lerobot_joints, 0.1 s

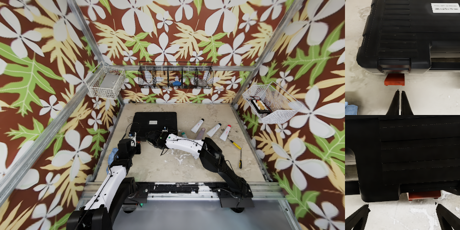R joints 63 137 114 -55 24 62, 288 115 47, 43 -3 -90, -5 -100 1, 93. L joints 5 51 14 -4 2 2, 269 318 78, 75 2 -66, 2 -100 0, 4. Camera -45 63 797, 63 0 -78, 0 -100 0
{"right_j1.pos": 62.6, "right_j2.pos": 136.7, "right_j3.pos": 113.8, "right_j4.pos": -55.5, "right_j5.pos": 24.0, "right_j6.pos": 62.4, "right_grip.pos": 100, "left_j1.pos": 5.2, "left_j2.pos": 51.1, "left_j3.pos": 14.1, "left_j4.pos": -4.0, "left_j5.pos": 2.3, "left_j6.pos": 1.9, "left_grip.pos": 5}

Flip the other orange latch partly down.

{"right_j1.pos": 61.4, "right_j2.pos": 138.6, "right_j3.pos": 115.7, "right_j4.pos": -54.8, "right_j5.pos": 25.3, "right_j6.pos": 61.2, "right_grip.pos": 100, "left_j1.pos": 5.2, "left_j2.pos": 51.1, "left_j3.pos": 14.1, "left_j4.pos": -4.0, "left_j5.pos": 2.3, "left_j6.pos": 1.9, "left_grip.pos": 4}
